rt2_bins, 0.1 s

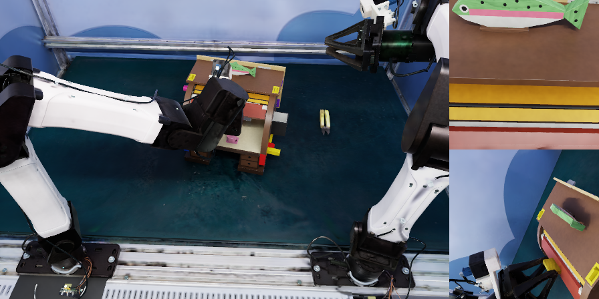R 325 -229 328, 32 93 -20, 40 -32 -86, 32. L 293 -14 189, 90 -19 -39, -19 -98 3, 40. Camera -296 -34 686, 67 3 -74, 4 -100 0

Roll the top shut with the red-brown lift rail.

0 128 128 128 128 128 128 168 126 128 126 128 126 128 155
